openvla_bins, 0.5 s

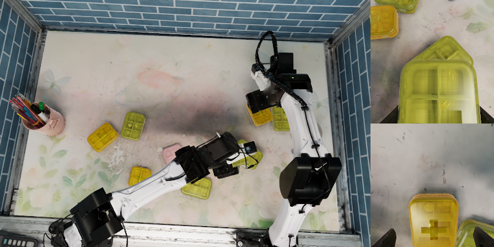R 265 -79 924, -6 9 99, 93 -35 9, 82. L 153 105 855, 60 4 80, 25 94 -23, 70. Camera 948, 0 -23 -97

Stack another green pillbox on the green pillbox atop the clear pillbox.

128 128 128 128 128 128 225 156 125 137 128 129 129 185
